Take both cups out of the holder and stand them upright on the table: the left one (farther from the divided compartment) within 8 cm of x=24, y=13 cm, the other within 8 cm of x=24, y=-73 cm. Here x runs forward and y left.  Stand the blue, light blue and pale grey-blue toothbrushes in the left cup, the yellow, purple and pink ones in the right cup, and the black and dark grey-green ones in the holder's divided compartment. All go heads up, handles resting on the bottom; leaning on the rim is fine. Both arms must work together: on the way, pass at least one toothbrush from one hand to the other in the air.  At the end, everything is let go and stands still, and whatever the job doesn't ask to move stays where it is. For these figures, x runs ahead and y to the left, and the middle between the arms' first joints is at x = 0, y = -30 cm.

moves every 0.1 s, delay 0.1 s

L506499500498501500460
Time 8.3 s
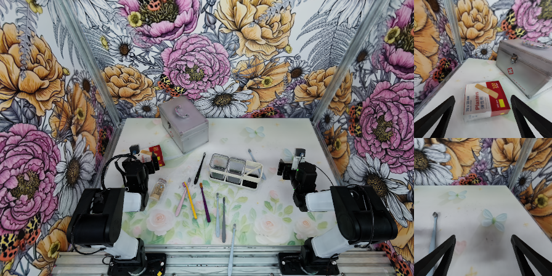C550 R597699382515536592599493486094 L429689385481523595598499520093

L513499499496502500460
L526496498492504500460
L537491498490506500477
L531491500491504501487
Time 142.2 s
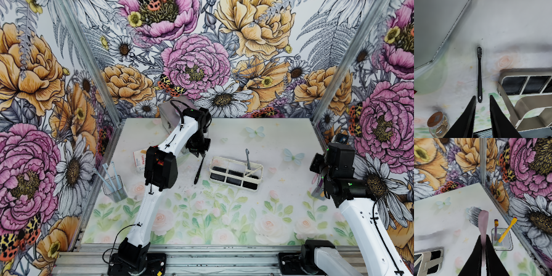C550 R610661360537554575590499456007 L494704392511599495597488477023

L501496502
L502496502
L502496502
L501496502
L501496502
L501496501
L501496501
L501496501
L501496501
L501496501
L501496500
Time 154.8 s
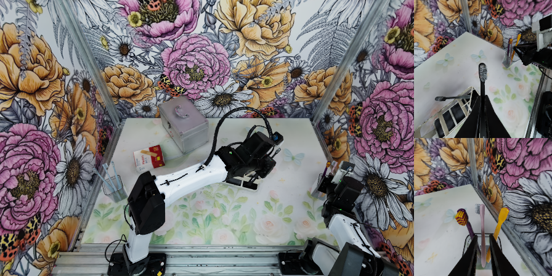C550 R628687357541538583590500456021 L558663358565562545557499418007

R489486478 L500493508513500482494
R488486477496500502500 L503487511516500478494
R490488481494500503500 L504482513518501476494
R492491485492500504500 L504477515520500474494
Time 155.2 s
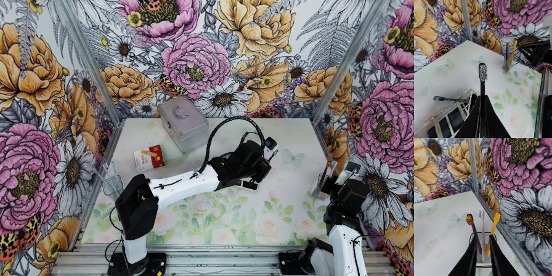C550 R626676352542532585590500456021 L557664358572549549557499418007

R495501490491500504500 L502474516520500473494
R497511493491500504500 L500472515520500472494
R498518495492500504500 L499471514520500472494
R499515496494500503500 L498472513520500473494
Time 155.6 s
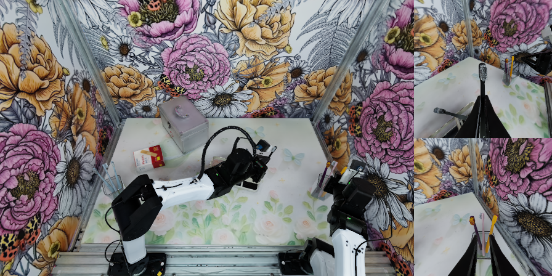C550 R624671349542534584590500456021 L557661361580524555557499418007

R499510498496499502500 L499482510517500478494
R499508499497499501500 L499497509513500484494
R500507499 L498513506508500491494
R500505500 L497522505505500495494
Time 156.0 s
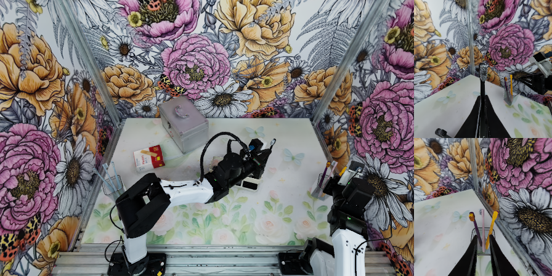C550 R624673349541537583590500456021 L557653363583497556556498417007

R500504500 L497530504503500498494
R500504500 L497536504
R500502500 L497545504
L496550504
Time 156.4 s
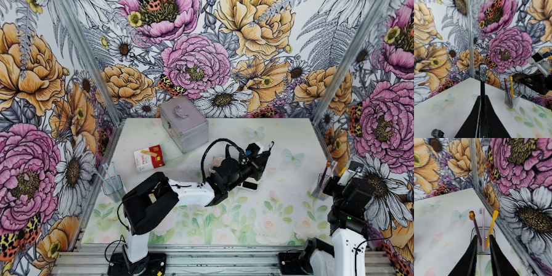C550 R624674349540538583590500456021 L557657362582491556556498417007

R500502500 L496553503
L495552503
L494544503
L494537502
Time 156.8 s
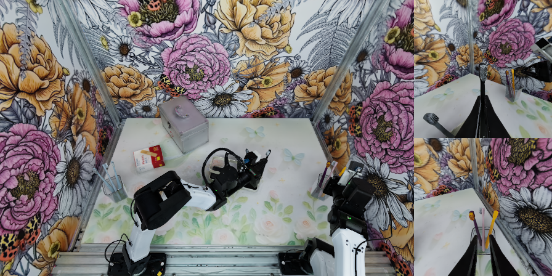C550 R624674349540538583590500456021 L557669362583492556556499417007

L494532502
L494530502
L494531502
L494530502
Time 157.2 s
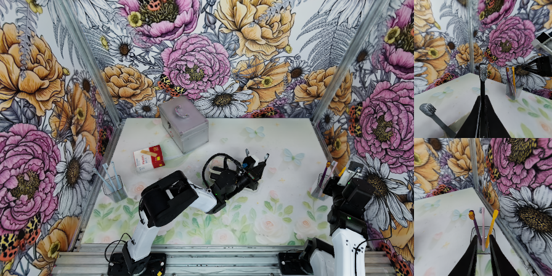C550 R624675349540539583590500456021 L557674362582490556556499417007

L494529503499500503494
L494530503499500503494
L494531502499500504494
L494534502498500504494
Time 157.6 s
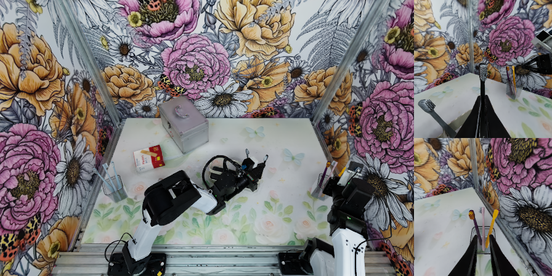C550 R624675349540539583590500456021 L557676362582489556556499417007

L494531502498499504494
L495527502499499504494
L495524502499499504494
L494523502499499504516
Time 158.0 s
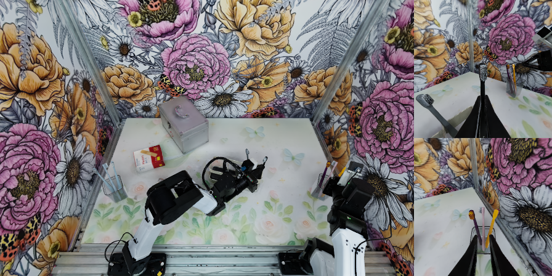C550 R624675349540539583590500456021 L556678362582489555556499417007

L495524502498499504516
L495524502498499504513
L495522502498499504500
L496515503
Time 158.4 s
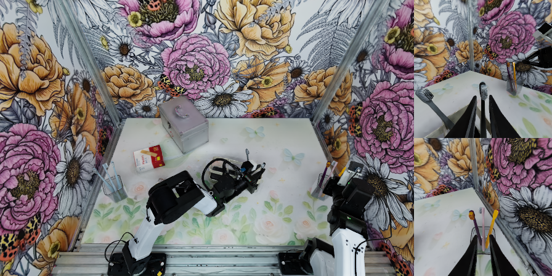C550 R624675349540538583590500456021 L556681362583491556556499417020

L497505502
hold
hold
hold
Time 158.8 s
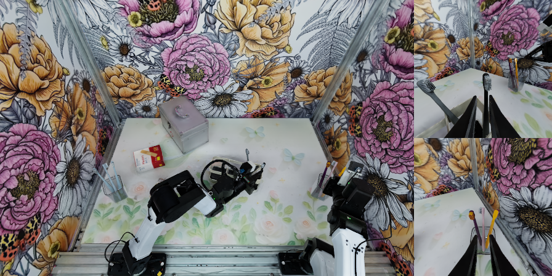C550 R624675349540538583590500456021 L555684363582492556557500418020

hold
hold
L498500498
L496499496
L489496492
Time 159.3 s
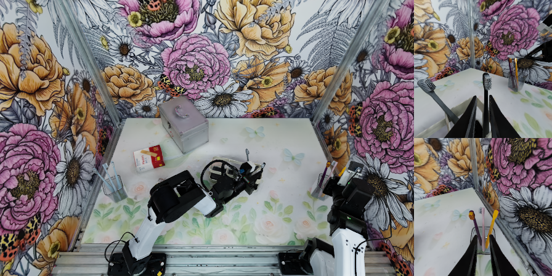C550 R624675349540538583590500456021 L554685362582494556557500418020

L484490488
L481478486502501497500
L481467486502501496500
L486457489503501495500
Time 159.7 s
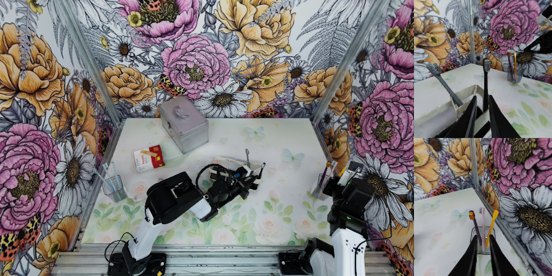C550 R624675349540538583590500456021 L549688359582498557557500418020

L490454492503500495500
L495467496502500497500
L498483498
L499496499
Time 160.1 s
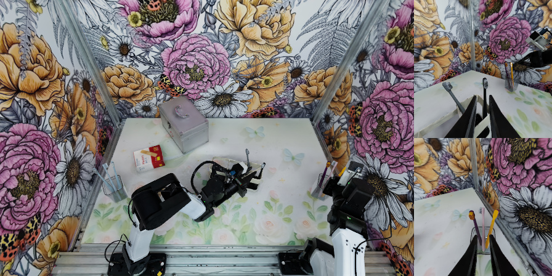C550 R624675349540538583590500456021 L546676357582491556556500417020

hold
L499496499
L500495499
L500493499
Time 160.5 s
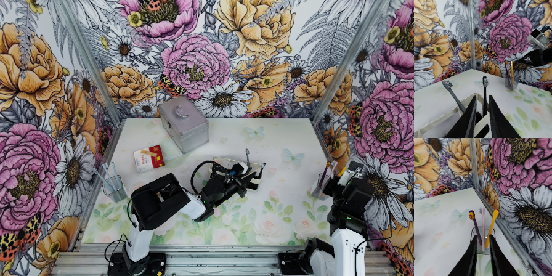C550 R624675349540538583590500456021 L546677357582493556556500417021

L500493499
L500495499
hold
hold
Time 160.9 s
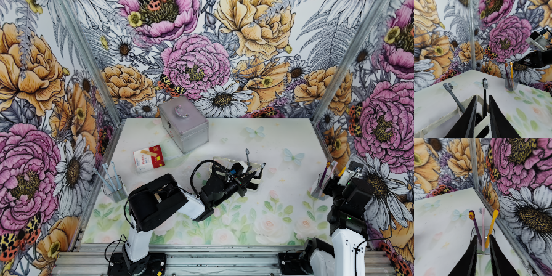C550 R624675349540538583590500456021 L546675356582492556556500417021

hold
hold
hold
hold
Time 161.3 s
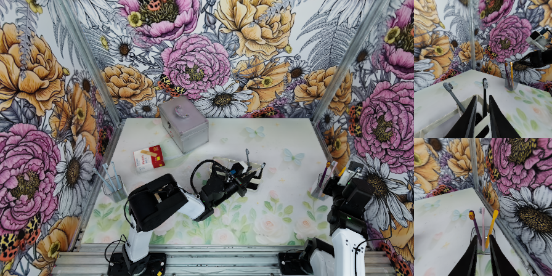C550 R624675349540538583590500456021 L546675356582493556556500417021

hold
hold
hold
hold
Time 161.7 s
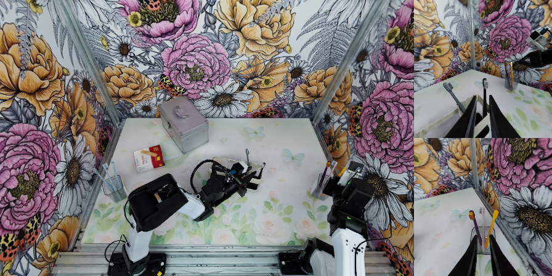C550 R624675349540538583590500456021 L546675356582493556556500417021

hold
hold
hold
hold
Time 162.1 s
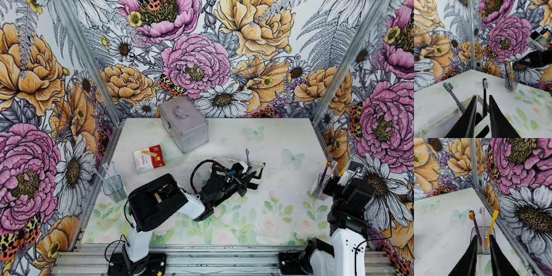C550 R624675349540538583590500456021 L546675356582493556556500417021

done
